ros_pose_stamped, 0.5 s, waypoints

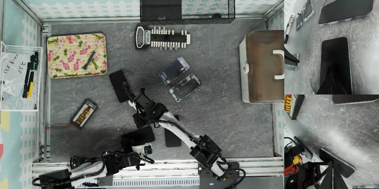R 218 101 65, -28 44 -85, 42 -74 -52, 0. L 134 94 24, 56 -44 -70, -83 -31 -47, 0. Camera 218 79 1457, 9 0 -100, 3 -100 0
right_pose: {position: {x: 0.2175, y: 0.1007, z: 0.0646}, orientation: {x: -0.929, y: -0.251, z: 0.082, w: 0.260}}
right_gripper: {position: 0.0000}
left_pose: {position: {x: 0.1336, y: 0.0943, z: 0.0237}, orientation: {x: -0.711, y: 0.589, z: -0.384, w: 0.012}}
left_gripper: {position: 0.0000}

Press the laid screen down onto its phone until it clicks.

right_pose: {position: {x: 0.2175, y: 0.1006, z: 0.0624}, orientation: {x: -0.929, y: -0.252, z: 0.081, w: 0.260}}
left_pose: {position: {x: 0.1247, y: 0.1117, z: 0.0028}, orientation: {x: -0.714, y: 0.605, z: -0.352, w: 0.025}}
